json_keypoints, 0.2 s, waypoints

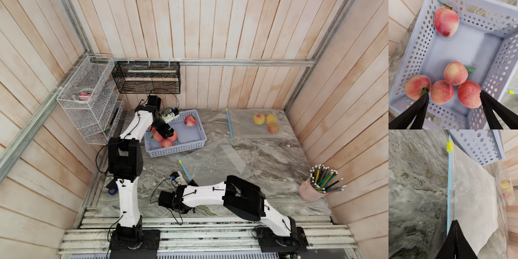R 232 63 27, 74 -24 -62, 31 -69 65, 1. L 504 205 129, 35 -28 -90, -79 -61 -12, 91. Camera -117 72 882, 63 -2 -77, -2 -100 1
{"right": {"points": [142.7, 91.9, 101.1, 228.8, 69.8, 19.8, 235.4, 55.2, 33.5]}, "left": {"points": [461.9, 237.7, 236.5, 460.3, 171.1, 122.4, 547.3, 238.0, 135.7]}}

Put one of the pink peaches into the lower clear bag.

{"right": {"points": [143.1, 85.5, 115.4, 227.8, 65.8, 32.2, 234.4, 51.6, 44.6]}, "left": {"points": [465.7, 233.5, 228.4, 460.3, 169.1, 112.9, 547.6, 237.8, 124.5]}}
